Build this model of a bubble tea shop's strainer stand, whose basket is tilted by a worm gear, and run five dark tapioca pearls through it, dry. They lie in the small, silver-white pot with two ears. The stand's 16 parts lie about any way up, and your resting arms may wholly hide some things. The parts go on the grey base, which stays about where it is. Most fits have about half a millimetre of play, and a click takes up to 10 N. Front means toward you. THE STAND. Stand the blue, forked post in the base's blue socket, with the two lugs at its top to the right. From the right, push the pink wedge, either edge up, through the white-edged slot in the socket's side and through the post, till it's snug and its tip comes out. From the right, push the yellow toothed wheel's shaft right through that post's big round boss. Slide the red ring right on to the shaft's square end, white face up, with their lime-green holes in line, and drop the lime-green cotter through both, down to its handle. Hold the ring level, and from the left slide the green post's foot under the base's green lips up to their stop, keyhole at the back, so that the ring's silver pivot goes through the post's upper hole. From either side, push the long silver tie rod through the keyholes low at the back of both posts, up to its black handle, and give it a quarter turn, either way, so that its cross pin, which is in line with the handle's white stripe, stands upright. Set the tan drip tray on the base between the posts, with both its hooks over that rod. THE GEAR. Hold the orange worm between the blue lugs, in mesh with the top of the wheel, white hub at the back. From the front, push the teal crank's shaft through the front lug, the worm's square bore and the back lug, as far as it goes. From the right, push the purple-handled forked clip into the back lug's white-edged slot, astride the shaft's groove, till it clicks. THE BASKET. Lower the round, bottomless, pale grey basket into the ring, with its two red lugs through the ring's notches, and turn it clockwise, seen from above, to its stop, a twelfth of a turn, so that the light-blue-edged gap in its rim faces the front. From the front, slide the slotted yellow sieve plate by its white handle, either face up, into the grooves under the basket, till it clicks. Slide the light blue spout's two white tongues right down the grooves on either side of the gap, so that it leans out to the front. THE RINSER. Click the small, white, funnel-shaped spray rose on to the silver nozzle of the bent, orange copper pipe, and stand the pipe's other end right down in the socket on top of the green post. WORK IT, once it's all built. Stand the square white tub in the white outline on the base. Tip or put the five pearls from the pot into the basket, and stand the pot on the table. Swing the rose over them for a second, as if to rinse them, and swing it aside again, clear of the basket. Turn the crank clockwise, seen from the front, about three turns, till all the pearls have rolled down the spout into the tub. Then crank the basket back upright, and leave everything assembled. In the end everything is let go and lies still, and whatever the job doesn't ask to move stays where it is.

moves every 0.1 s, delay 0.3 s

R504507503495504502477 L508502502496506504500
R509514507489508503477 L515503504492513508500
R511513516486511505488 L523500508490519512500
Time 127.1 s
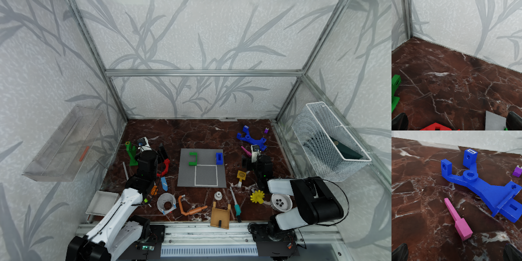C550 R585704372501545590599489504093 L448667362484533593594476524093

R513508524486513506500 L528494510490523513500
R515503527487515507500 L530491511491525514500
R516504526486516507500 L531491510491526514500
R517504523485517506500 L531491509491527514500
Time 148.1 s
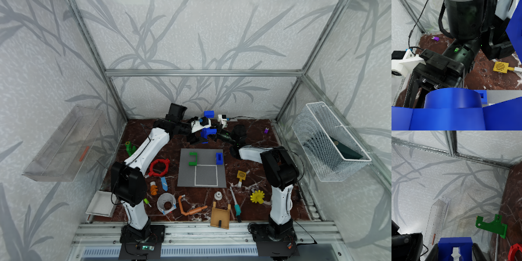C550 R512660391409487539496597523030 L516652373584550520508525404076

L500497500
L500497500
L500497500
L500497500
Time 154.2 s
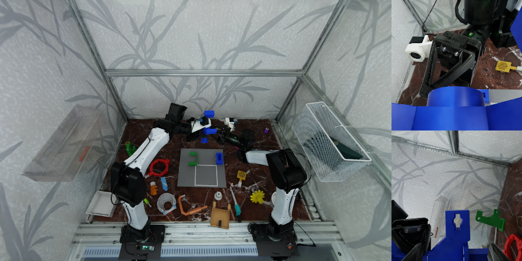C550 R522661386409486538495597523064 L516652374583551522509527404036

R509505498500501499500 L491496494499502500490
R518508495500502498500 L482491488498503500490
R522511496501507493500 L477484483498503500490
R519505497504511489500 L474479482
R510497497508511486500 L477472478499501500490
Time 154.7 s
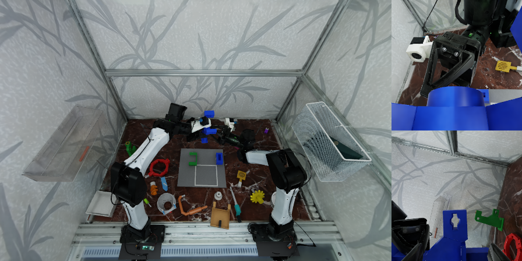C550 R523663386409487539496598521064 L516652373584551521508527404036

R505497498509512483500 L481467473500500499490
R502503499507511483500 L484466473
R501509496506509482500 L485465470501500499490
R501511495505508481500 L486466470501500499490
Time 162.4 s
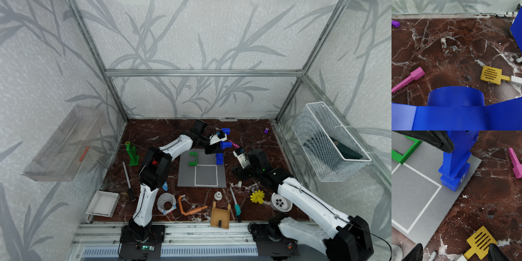C550 R557688345468577556586499551064 L541687373586551498498499400036

hold
hold
L500502500
hold
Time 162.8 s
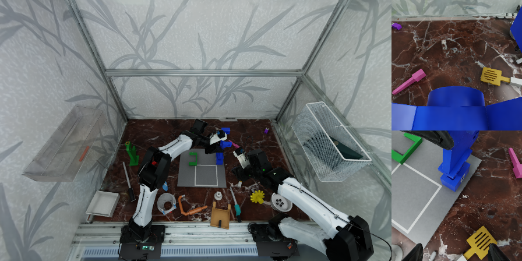C550 R557688345468577556586499551064 L541686373586550498498500400036

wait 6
L500503501
L500505502
L500507501
L500509501
L500509501
L501506502
L501505502
L501505502
L500505502
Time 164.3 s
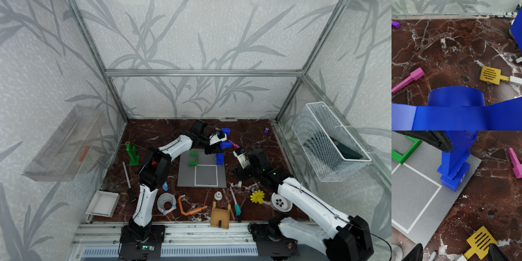C550 R557688345468577556586499551064 L541687373586551498498499400036

L500505502
L501505501
L501504501
L501504501
L500504501
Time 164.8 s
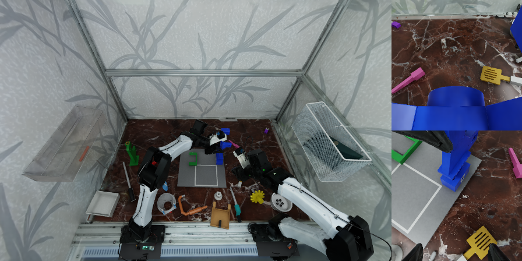C550 R557688345468577556586499551064 L541687373586550498498500400036

L500504501
L500504501
L500504500
L501504500
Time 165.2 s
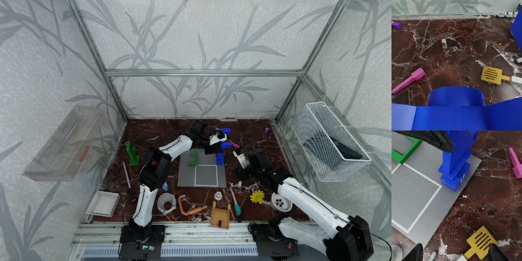C550 R557688345468577556586499551064 L541687373586550499499500400036

L500504500
L500503500
hold
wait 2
L500503501
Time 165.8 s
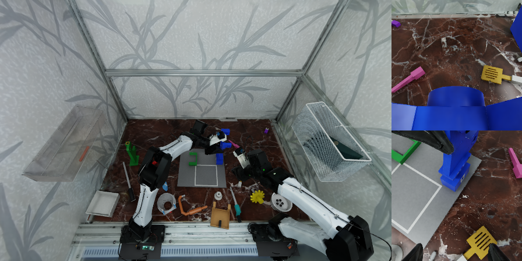C550 R557688345468577556586499551064 L541688373586551499499500400036

L500505501
L501506501
L501508501
L501509500
L500507501
L500507501
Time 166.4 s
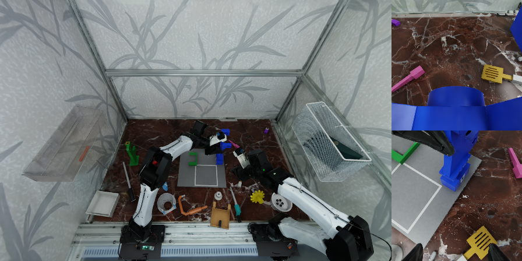C550 R557688345468577556586499551064 L541689373586551498499499400036

L500507501
L500506500
L501507500
L501508500
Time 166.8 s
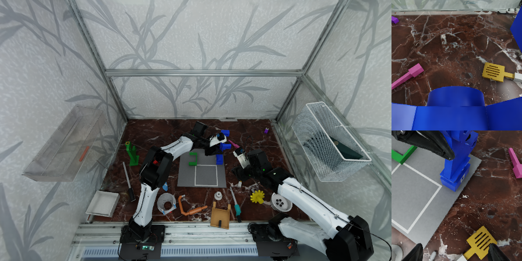C550 R557688345468577556586499551064 L541692373586551498499499400036

L500506500
L500507500
L500507500
L500506500
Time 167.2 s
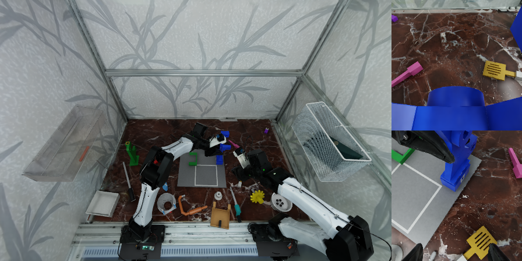C550 R557688345468577556586499551064 L541694373586551498499499400036

L500505500
L500500500
hold
hold
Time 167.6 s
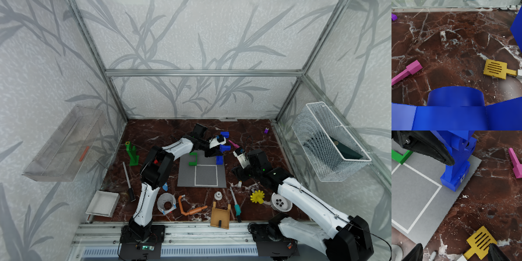C550 R557688345468577556586499551064 L541695373586551498499499400036

hold
R500500500500500500494 L500500500500500500535
R500500500500500500494 L500500500500500500535
L500500500500500500530
L499502499
L499502498
L499502498
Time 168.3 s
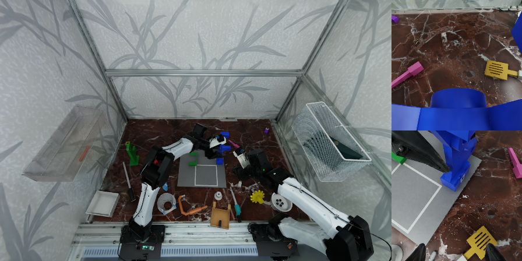C550 R557688345468577556586499551059 L541694374587550499499501400069

L499502498
L499502498
L499502498
L499502498
L499502499
R496498510501495500500 L487496496498501501500
R491496520503490501500 L475491492497503501500
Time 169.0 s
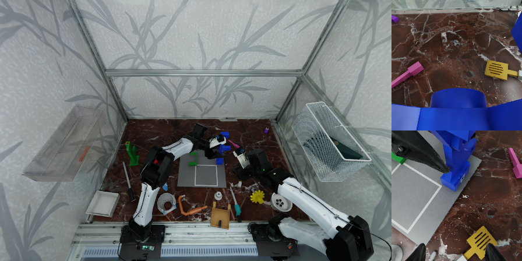C550 R557688345468577556586499551059 L541694374587550499499501400070

R494498534503488501500 L471485493496502500500
R498499543504488502500 L471476495496500499500
R500499545504488502500 L478468496498499498500
R503500543505488502500 L485462492497498497500
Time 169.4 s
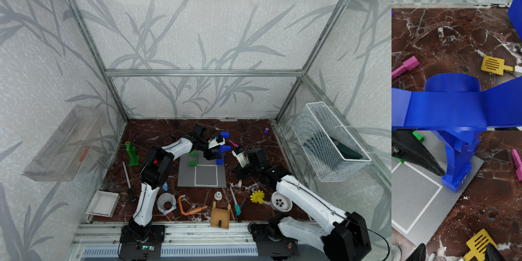C550 R556689347467578553584498554059 L538696372585552496498496400070

R505502542505489502500 L488460490496497497500
R508504541505490502500 L489461490495496497500
R511507540504491502500 L489457488492494497500
R514508539504491503500 L490453486490493497500
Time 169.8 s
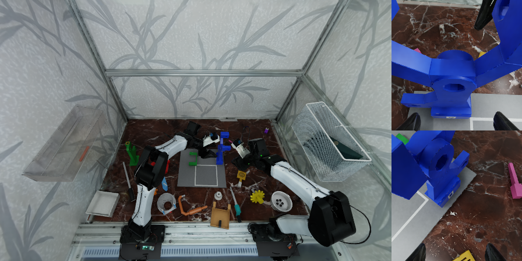C550 R559691360463578551580499560059 L531691372585552496500492400070

R516509537505492503500 L490451484489492497500
R518511535505493503500 L491448481489492497500
R519513533505493503500 L492448480489492497500
R520514533505494503500 L492449478489492497500
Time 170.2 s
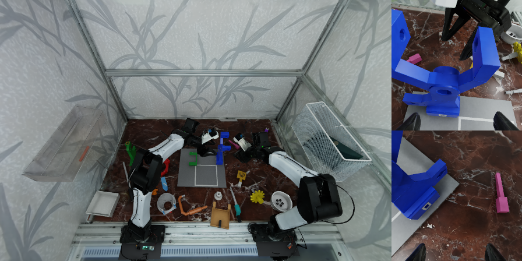C550 R564695373460577549577499564059 L529681369586551497505486401070

R518515530504495503500 L492449477490493496500
R515515526503496503500 L492448476491493496500
R512515522502497503500 L492449476492494496500
R507514518502499502500 L492451474492494496500
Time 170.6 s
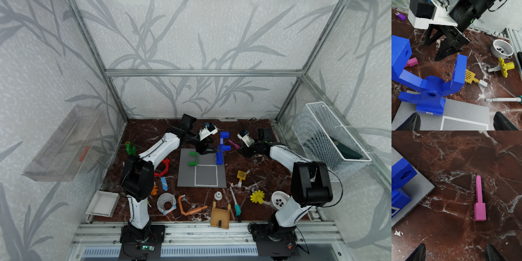C550 R572701383458576550575498566059 L527668365587549500513476404070

R503512514 L493455475493495496500
R500510511501500502500 L494458477494495496500
R500509510 L494463480495496496500
R500507509 L495469485496497496500
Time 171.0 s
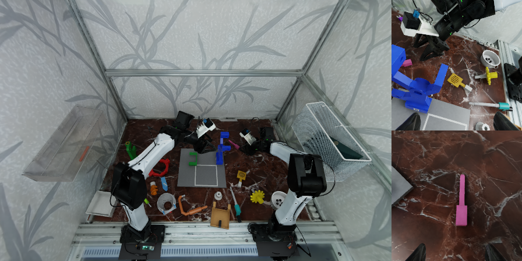C550 R576706389457575550575498566059 L524656358588547501519468407070

R498509507 L496472488499497496500
R496510505499500502500 L497474489501498496500
R496511504 L497474489502499496500
R495512503 L497475490503499496500
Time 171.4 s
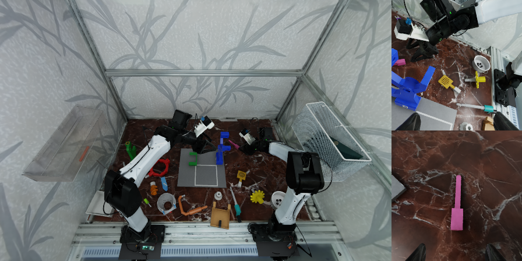C550 R576708391458575551575498566059 L523649354589546502522462410070

R494511504 L498477491503500497500
R495511503498500502500 L498478491503500497500
R495512503497500502500 L498477490503500497500
R496510502 L498477491503500496500
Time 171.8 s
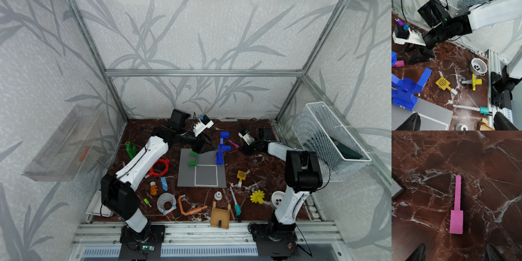C550 R576710392457575551575498566059 L522645352590544503522461411070

R497507502 L498477493504500496500
R498506501 L499480494504500497500
R498505501 L499482495504500497500
R499505501 L499482495504500497500
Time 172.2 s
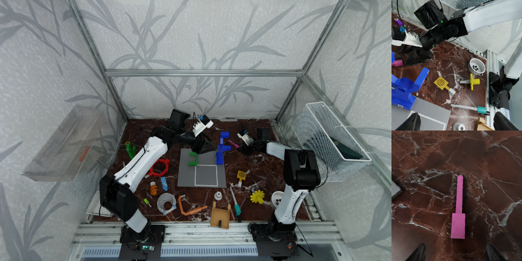C550 R575712393457575550575499566059 L522644351590544503523460411070

R499506501 L499482495504500497500
R499505501 L500484496503500497500
R499503500 L500488498503500498500
L501494500
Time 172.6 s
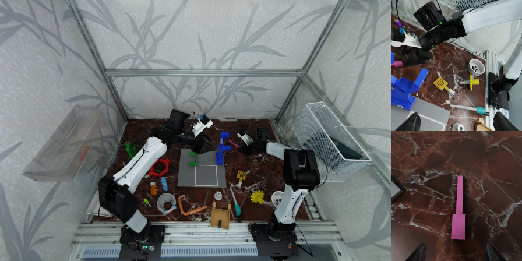C550 R575712393457575550575499566059 L522643351590544503523461411070

hold
R499498501
hold
hold
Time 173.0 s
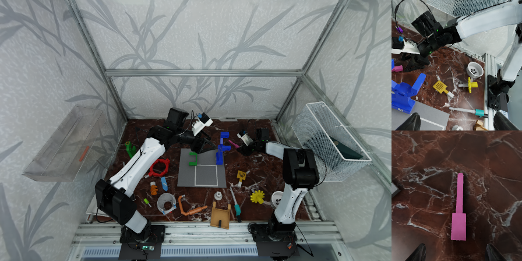C550 R575713393457576549575501566059 L521639349591542505522463410070

hold
hold
hold
hold
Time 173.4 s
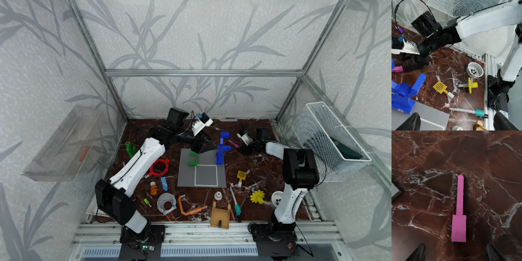C550 R574713393456575549575501566059 L521639349591542505522463410070

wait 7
R499495505507501504500
R498489511514502508500
R498496505514503509500
R499503498511503509500
R501506501507504505500
R501506506504504501500
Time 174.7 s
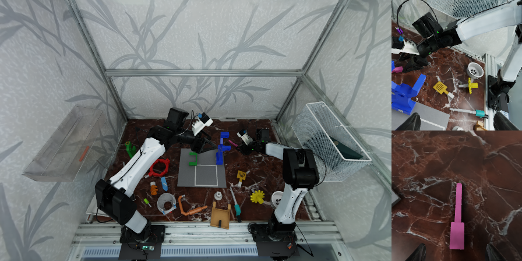C550 R573712395453570554575500566059 L521639349591541505522463410070

R500504507502503500500
R499509505
R498509506
R497508507
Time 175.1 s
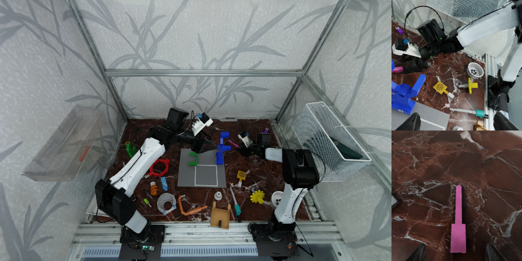C550 R573714395451564559577500564059 L521639349591541505522463410070

R496507507
R497506506500501498500
R497506505
R498506505500500499500
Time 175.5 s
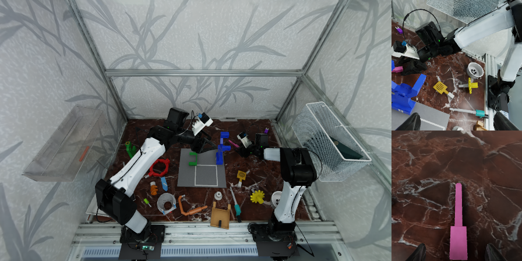C550 R572717396451565559578501563059 L522639349591541505522463410070

R499505503
R500503502
hold
hold
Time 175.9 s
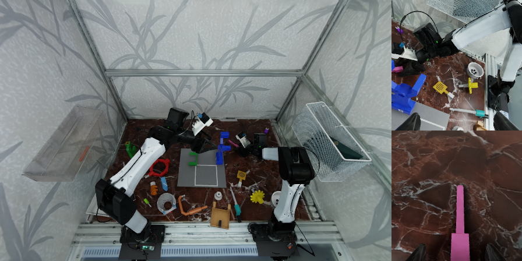C550 R571719397451565558577501564059 L522639349591542505522463410070

hold
R500500501500501499460
R500501501500501499460
R501501501500501499461
R501500501500500499480
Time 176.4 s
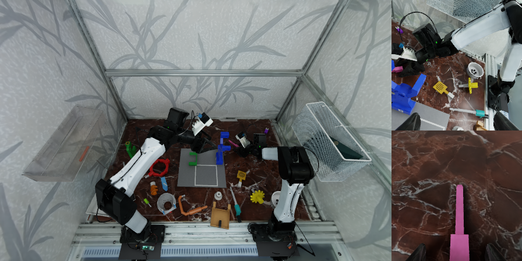C550 R571719397451565558577501564049 L522639349591542505522463410070

R501500500500500500485
R501500500500500500485
R500500499500500500485
hold
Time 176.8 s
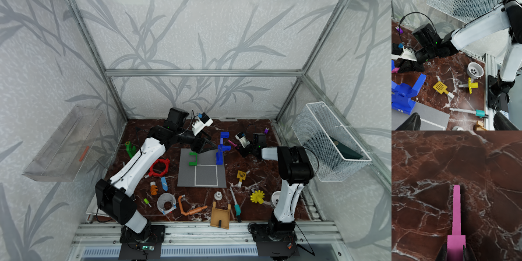C550 R571719397452565559578500563015 L522639349591542505522463410070

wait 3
R499492495497499500490 L502506503495495505500
R498484492495498499490 L504512506490490510500
R498475488495495498490 L508516508487485515500
R497467485496491497490 L509519509484482518500
R497469482497485496490 L510522510484479519500
R497474480498480495490 L509524511485476520500
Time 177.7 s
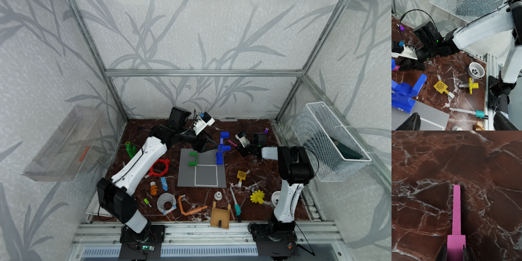C550 R571719397452567557577501563015 L524639350589545507526461412070

R497483474497476496490 L509532511486474521500
R499490468496473496490 L509537512488473521500
R499489467497472498490 L509543513491472520500
R498488467497471500490 L509545515494472518500
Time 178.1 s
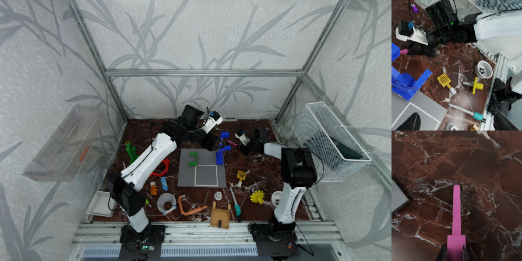C550 R570713394450571550571500570015 L529642352581557512543457421070

R496491466498471503490 L507546513497471517500
R495495465498471505490 L506544513499471516500
R495503464498472508490 L505545511502471514500
R495506463498472509490 L504548510504471514500
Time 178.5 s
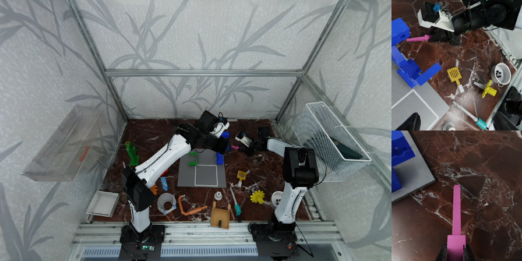C550 R571710388443575534550499587015 L537654353563574523568461438070

R495507465499473512490 L501550507506471514500
R495506467500474514490 L500550506508471513500
R493506471500479515490 L498548503510472512500
R491506473500483515490 L497545502513472511500
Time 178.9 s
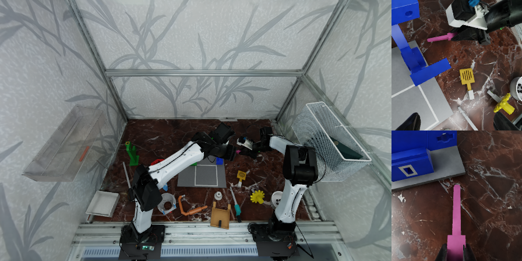C550 R571711382435573521529499596015 L541665353549581533583470453070

R485501481500489513490 L495541499516473510500
R481497490500494511490 L493538497518473508500
R476495491498497508490 L491535493519476507500
R472496489496497506490 L489532492520478506500
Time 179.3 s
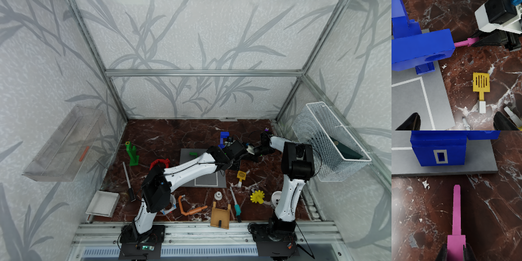C550 R572716376427568507508499600015 L545680350530583547594483470070

R476497487495498505490 L488521497516483505500
R484496487494500505490 L487517497518484504500
R493495489494501505490 L487513497519485503500
R496494490495501505490 L484513497518486504500
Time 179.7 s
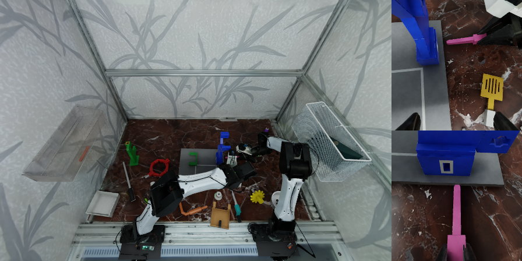C550 R566717375424565505502495600015 L548693343514576563599493487070

R497493490495501505490 L485514495515489505500
R497493490495501505490 L485512496512492505500
R497494490495501504490 L484510497510494505500
R498494492496501503490 L484509498508495506500
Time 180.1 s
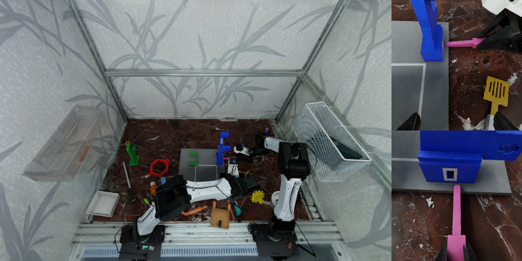C550 R564717375424564503501496600016 L548697339507567574600494496070

R499494495 L485509498508496506500
R500494498 L486510498507496507500
R500495500 L485511497507496508500
R501496501 L485511497506496508500
